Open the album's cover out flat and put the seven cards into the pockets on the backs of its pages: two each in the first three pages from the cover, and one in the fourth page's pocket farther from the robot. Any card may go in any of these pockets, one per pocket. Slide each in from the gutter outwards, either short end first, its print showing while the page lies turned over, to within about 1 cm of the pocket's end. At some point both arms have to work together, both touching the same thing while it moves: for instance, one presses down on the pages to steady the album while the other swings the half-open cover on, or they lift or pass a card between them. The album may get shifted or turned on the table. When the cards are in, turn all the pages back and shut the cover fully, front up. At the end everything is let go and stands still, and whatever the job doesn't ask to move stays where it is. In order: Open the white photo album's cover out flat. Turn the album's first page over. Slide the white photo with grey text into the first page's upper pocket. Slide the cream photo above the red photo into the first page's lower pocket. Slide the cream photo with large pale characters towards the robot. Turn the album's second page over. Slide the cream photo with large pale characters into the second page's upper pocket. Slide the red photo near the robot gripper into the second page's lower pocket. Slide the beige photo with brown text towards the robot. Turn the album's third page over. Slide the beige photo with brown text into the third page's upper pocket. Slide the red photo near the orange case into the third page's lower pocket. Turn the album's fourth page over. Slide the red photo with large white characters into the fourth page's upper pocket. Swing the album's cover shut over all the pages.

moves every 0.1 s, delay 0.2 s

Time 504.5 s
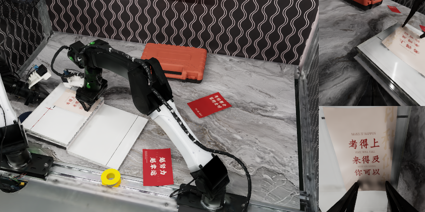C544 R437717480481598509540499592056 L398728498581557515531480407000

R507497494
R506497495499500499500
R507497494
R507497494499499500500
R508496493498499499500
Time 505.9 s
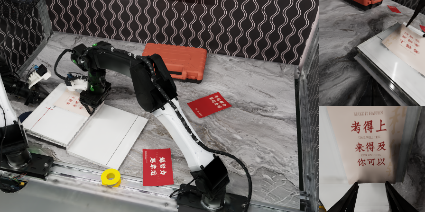C544 R441718476484598506539501592056 L398728498581557515531480407000

R499496499
R499498500
R499498501
hold
hold
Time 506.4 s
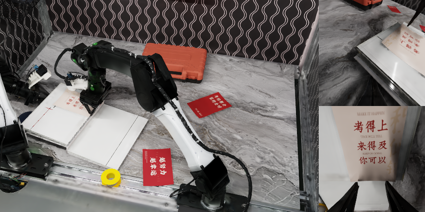C544 R441717476483598506539501592056 L398728498581557515531480407000

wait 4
R499501501
R499503501
R499504501
R500506500
R500507500
R501509500
R501510499
R502512498
R502510498
R502509498
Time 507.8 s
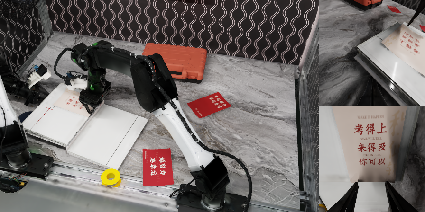C544 R441717476482598506538501592056 L398728498581557515531480407000

R501507499
R501507499
R502507498
R502506498
R502506498
